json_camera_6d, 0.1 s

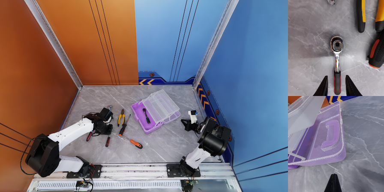R 298 192 929, -57 -25 78, 81 -6 58, 0. L -258 256 858, 3 50 86, 100 5 -7, 29. Camera 883, 0 -65 -76
{"right": {"position": [0.298, 0.192, 0.929], "rotation": [0.097, -0.965, -0.243, 0.813, -0.064, 0.579], "gripper": 0.000}, "left": {"position": [-0.258, 0.256, 0.858], "rotation": [0.078, -0.862, 0.501, 0.996, 0.051, -0.067], "gripper": 0.029}}

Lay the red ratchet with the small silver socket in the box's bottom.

{"right": {"position": [0.298, 0.192, 0.929], "rotation": [0.097, -0.965, -0.243, 0.813, -0.064, 0.578], "gripper": 0.000}, "left": {"position": [-0.259, 0.260, 0.866], "rotation": [0.079, -0.863, 0.500, 0.997, 0.056, -0.062], "gripper": 0.029}}
